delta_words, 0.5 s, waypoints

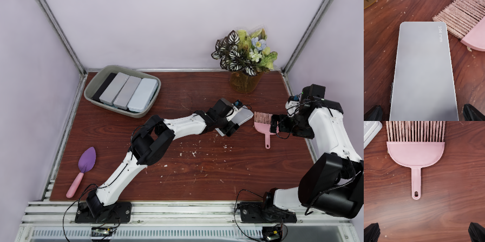R 402 703 390, 5 97 25, 98 0 -19, 94. L 223 816 505, 60 68 42, 57 0 -82, 87. Camera 846, 0 85 53, 100 0 0

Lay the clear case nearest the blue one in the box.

R right 0 tipaway 0 open 1 L left 1 down 3 near 1 tipaway 0 close 37
